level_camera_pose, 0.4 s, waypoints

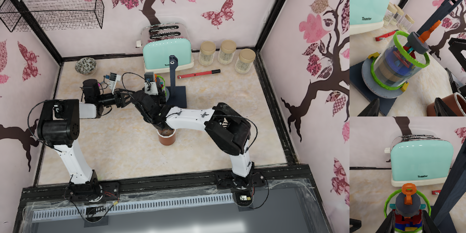R -99 720 519, -2 26 97, 100 -4 3, 34. L -200 798 521, 93 16 33, 36 -64 -68, 65. Camera 915, -1 89 45, 100 1 0
R475680380498526597600496503034 L450700380593516533536436432065

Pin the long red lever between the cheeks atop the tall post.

R476678379497526597600500504034 L450699380593516533536437432066
